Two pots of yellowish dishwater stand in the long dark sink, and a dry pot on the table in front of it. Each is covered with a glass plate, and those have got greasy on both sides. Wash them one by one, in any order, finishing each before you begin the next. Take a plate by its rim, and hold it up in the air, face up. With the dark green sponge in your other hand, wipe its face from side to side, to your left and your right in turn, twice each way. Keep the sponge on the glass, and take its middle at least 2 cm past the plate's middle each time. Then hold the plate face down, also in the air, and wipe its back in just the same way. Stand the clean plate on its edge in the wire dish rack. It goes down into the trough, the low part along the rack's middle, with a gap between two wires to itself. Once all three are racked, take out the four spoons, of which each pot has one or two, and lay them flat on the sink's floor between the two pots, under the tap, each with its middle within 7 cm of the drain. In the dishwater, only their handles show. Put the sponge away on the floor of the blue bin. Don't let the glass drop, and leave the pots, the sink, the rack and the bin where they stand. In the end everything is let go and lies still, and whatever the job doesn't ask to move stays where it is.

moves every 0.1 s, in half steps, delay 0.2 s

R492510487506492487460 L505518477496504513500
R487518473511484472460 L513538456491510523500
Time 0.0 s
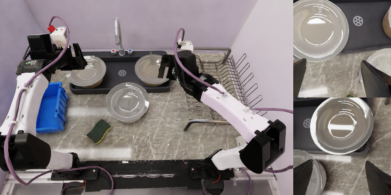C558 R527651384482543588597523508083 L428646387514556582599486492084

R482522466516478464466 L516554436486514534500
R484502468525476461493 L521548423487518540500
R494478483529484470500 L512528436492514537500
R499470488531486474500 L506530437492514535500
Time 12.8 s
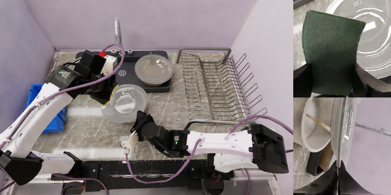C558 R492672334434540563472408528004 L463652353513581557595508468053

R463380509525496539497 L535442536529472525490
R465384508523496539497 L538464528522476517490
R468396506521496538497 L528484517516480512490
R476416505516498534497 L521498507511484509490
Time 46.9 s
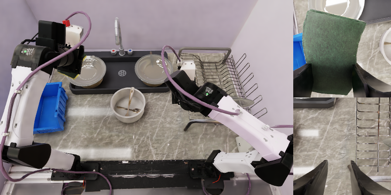C558 R537655353508563577599488500037 L431633371491570571596524489053

R449470528518482480500
R435478528515476478500
R431482527515476476500
R441476525516480480500
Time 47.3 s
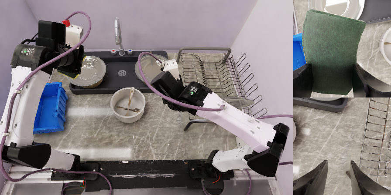C558 R528656354504561579596476514037 L431633371491570571596524489053

R429478527515476478500
R429480529515474476500
R439476528516480480500
R431480529518476480500
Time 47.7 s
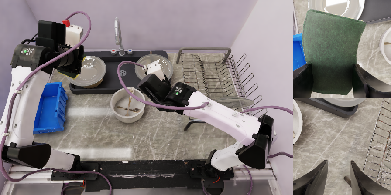C558 R518658356500560580589464527037 L431633371491570571596524489053

R425484527517474478500
R435478526518478482500
R425482529520476479500
R423484530520474479500
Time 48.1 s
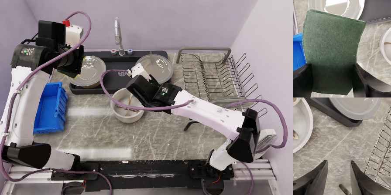C558 R507660358495559581579453539037 L431633371491570571596524489053

R433480528520478483500
R425484529522476481500
R421486528522474481500
R427480529522478485500
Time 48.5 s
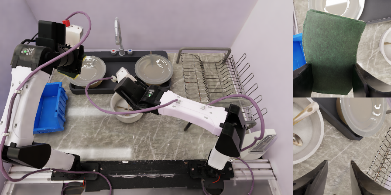C558 R496663361489557582566443548037 L431633371491570571596524489053

R419486530524476483500
R417488530524474483500
R423484530525478487500
R419488530524476485500
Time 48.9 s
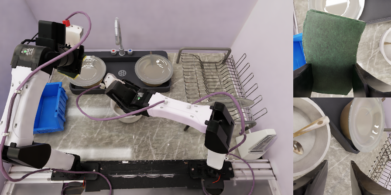C558 R486667363484554582551433554037 L431633371491570571596524489053

R415490531526476485500
R419486530527478489500
R415492529527476489500
R413496529529474488500
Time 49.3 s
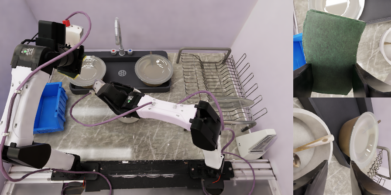C558 R475671366478551583535424555037 L431633371491570571596524489053

R415490529527476493500
R409494531529474492500
R407496530529472492500
R409494527530474494500
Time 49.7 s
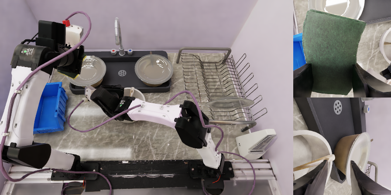C558 R465677370472546584519416552037 L431633371491570571596524489053

R405496528530472494500
R404496526530472496500
R408490525528474499500
R430480517522480501500
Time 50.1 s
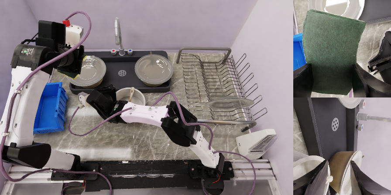C558 R455683374465540585503410544037 L431633371491570571596524489053

R437476514521484504500
R443472511519486506500
R443472511519488508500
R451480508517488506500
